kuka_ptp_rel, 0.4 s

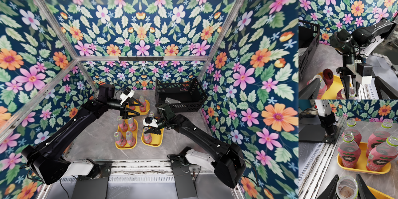R joints 31 66 47 -30 -55 -41, 170 -49 215, -9 89 -45, 100 7 -5, 29. L joints -31 86 83 -29 67 12, 239 -19 364, -20 -96 -22, -94 12 31, 85. Camera -56 -50 803, 63 -7 -78, -11 -99 0

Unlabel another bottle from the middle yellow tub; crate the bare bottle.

R: PTP_REL {A1 0.09, A2 0.18, A3 9.11, A4 -6.21, A5 0.04, A6 2.67}
R: GRIP(0.0)
L: GRIP(86.5)
